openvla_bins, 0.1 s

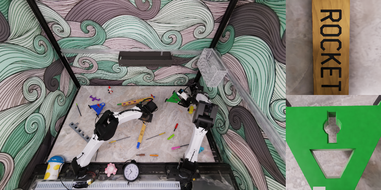R 319 63 1054, -49 19 85, 65 -57 50, 38. L 28 191 994, 10 35 93, 96 21 -18, 26. Camera 896, 1 -65 -76

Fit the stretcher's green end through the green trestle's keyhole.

128 128 128 128 128 128 0 129 129 128 128 128 128 123
